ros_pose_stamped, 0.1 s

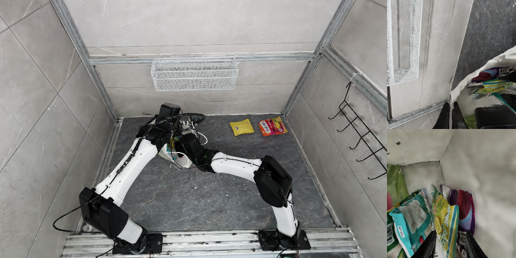R 413 137 191, 80 47 -39, 54 -84 9, 36. L 421 147 324, 82 -8 -57, -57 -22 -79, 3. Camera -112 70 903, 64 -1 -77, -2 -100 -1
right_pose: {position: {x: 0.4131, y: 0.1372, z: 0.1908}, orientation: {x: -0.792, y: -0.257, z: -0.540, w: 0.119}}
right_gripper: {position: 0.0363}
left_pose: {position: {x: 0.4212, y: 0.1473, z: 0.3242}, orientation: {x: -0.682, y: 0.566, z: -0.383, w: 0.260}}
left_gripper: {position: 0.0028}

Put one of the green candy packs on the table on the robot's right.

right_pose: {position: {x: 0.4298, y: 0.1511, z: 0.1559}, orientation: {x: -0.814, y: -0.269, z: -0.499, w: 0.126}}
right_gripper: {position: 0.0359}
left_pose: {position: {x: 0.4205, y: 0.1463, z: 0.3224}, orientation: {x: -0.680, y: 0.572, z: -0.379, w: 0.257}}
left_gripper: {position: 0.0000}
